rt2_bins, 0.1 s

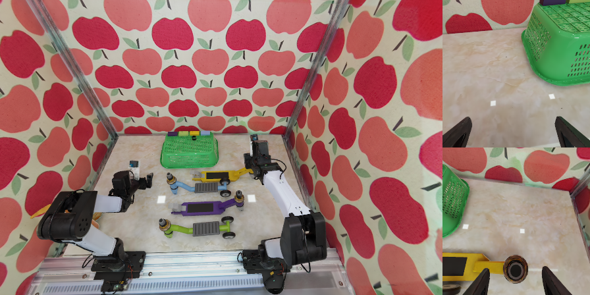R 397 -269 193, 77 -3 -64, 6 -99 12, 53. L 383 292 63, 89 -8 -45, -10 -100 -2, 89. Camera -142 -90 879, 66 -3 -75, -2 -100 2

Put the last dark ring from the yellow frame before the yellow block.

0 128 128 128 128 128 128 100 128 128 128 128 128 128 0
